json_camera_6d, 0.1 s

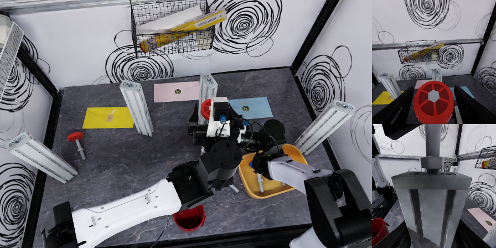R 65 35 705, -99 -11 3, 11 -87 48, 61. L 66 -40 578, -3 -86 51, 100 -2 3, 77. Camera 865, -1 -50 -87
{"right": {"position": [0.065, 0.035, 0.705], "rotation": [0.021, -0.482, -0.876, 0.110, -0.870, 0.481], "gripper": 0.061}, "left": {"position": [0.066, -0.040, 0.578], "rotation": [0.015, -0.507, -0.862, 0.999, -0.019, 0.028], "gripper": 0.077}}

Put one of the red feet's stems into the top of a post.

{"right": {"position": [0.064, 0.038, 0.707], "rotation": [0.017, -0.493, -0.870, 0.098, -0.865, 0.492], "gripper": 0.039}, "left": {"position": [0.058, -0.038, 0.573], "rotation": [-0.016, -0.502, -0.865, 0.962, -0.243, 0.123], "gripper": 0.076}}
